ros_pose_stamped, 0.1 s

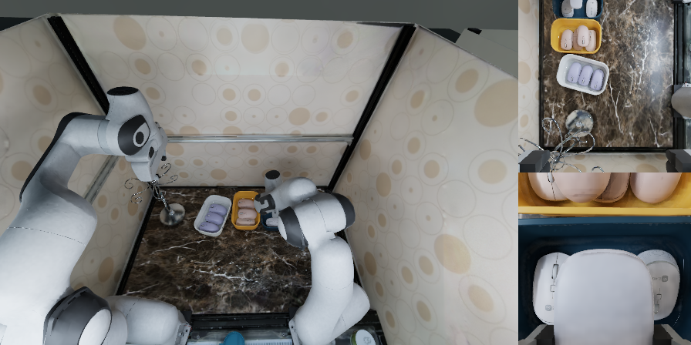R 547 -188 107, 1 -13 -99, 100 -3 2, 55. L 417 272 581, 1 1 -100, -100 0 -1, 78. Camera -91 -49 1128, 66 -4 -75, -3 -100 3
right_pose: {position: {x: 0.5473, y: -0.1882, z: 0.1066}, orientation: {x: 0.716, y: 0.696, z: -0.040, w: 0.049}}
right_gripper: {position: 0.0548}
left_pose: {position: {x: 0.4171, y: 0.2717, z: 0.5806}, orientation: {x: -0.707, y: 0.707, z: 0.001, w: 0.006}}
left_gripper: {position: 0.0780}

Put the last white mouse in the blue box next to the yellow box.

right_pose: {position: {x: 0.5484, y: -0.1888, z: 0.1096}, orientation: {x: 0.713, y: 0.700, z: -0.036, w: 0.033}}
right_gripper: {position: 0.0147}
left_pose: {position: {x: 0.4200, y: 0.2769, z: 0.5917}, orientation: {x: -0.691, y: 0.723, z: -0.002, w: 0.001}}
left_gripper: {position: 0.0776}
